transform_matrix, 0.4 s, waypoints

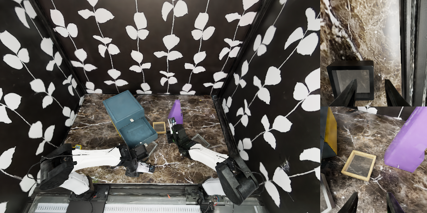R 331 -133 112, 77 26 -59, 33 -94 1, 44. L 109 60 37, -3 -16 -99, -99 14 1, 43. Camera -124 -57 904, 64 -1 -77, 1 -100 2
right matrix: 0.551 0.331 0.766 0.331 0.202 -0.944 0.262 -0.133 0.810 0.011 -0.587 0.112; gripper: 0.044
left matrix: -0.132 -0.991 -0.030 0.109 -0.977 0.135 -0.163 0.060 0.165 0.008 -0.986 0.037; gripper: 0.043

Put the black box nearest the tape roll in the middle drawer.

right matrix: 0.552 0.331 0.765 0.331 0.202 -0.944 0.262 -0.133 0.809 0.010 -0.588 0.112
left matrix: -0.122 -0.992 -0.023 0.108 -0.977 0.124 -0.173 0.066 0.174 0.001 -0.985 0.015; gripper: 0.044
